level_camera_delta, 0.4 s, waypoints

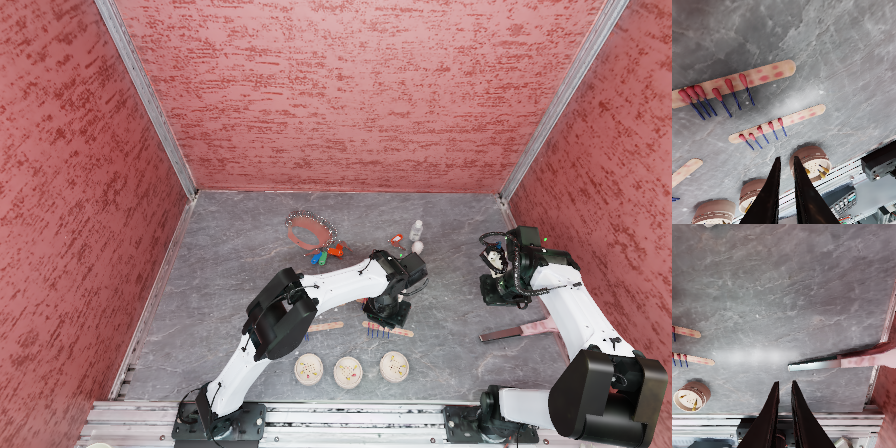R 394 746 377, 0 98 21, 100 0 -1, 12. L 147 820 337, 17 98 -10, 87 -20 -45, 13. Camera 882, 1 77 63, 100 -1 0

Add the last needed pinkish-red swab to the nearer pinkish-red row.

R500500500500500500501 L475466464521559481501
